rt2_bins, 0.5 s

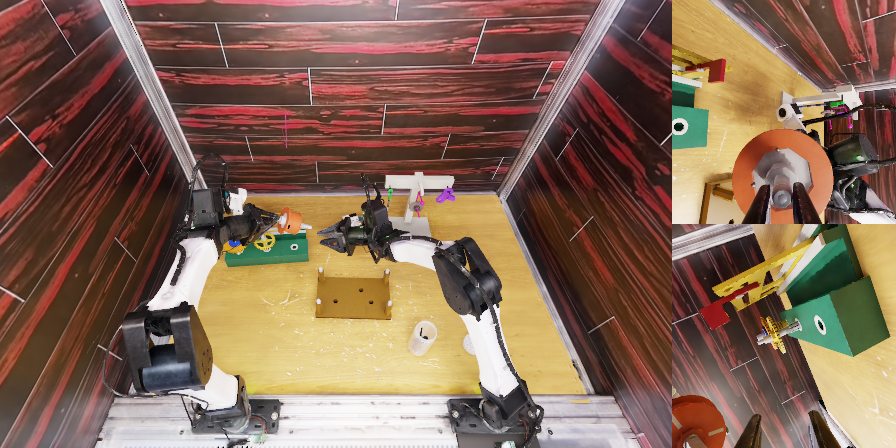R 445 106 125, 18 94 -30, -38 -22 -90, 30. L 414 232 246, 60 -66 -46, 5 -54 84, 12. Camera -124 62 885, 63 0 -77, 0 -100 -1

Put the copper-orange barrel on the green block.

0 128 128 128 128 128 128 173 142 120 113 198 135 127 255
